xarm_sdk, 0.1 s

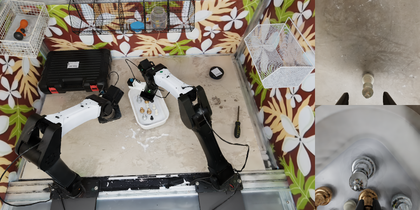R 425 -1 41, 7 28 -96, 92 -38 -4, 12. L 319 170 56, 31 11 -94, 29 -96 -2, 40. Camera -111 -48 899, 50 -1 -87, -4 -100 -1
right.set_servo_cartesian([425.1, -1.3, 41.3, -177.4, -16.7, 66.8])
right.set_gripper_position(109)
left.set_servo_cartesian([319.5, 170.0, 56.0, -179.0, -19.4, 16.6])
left.set_gripper_position(366)

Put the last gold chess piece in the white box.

right.set_servo_cartesian([433.1, 3.3, 40.0, -179.7, -19.2, 67.5])
right.set_gripper_position(0)
left.set_servo_cartesian([325.8, 169.0, 34.2, -178.7, -19.2, 16.0])
left.set_gripper_position(369)
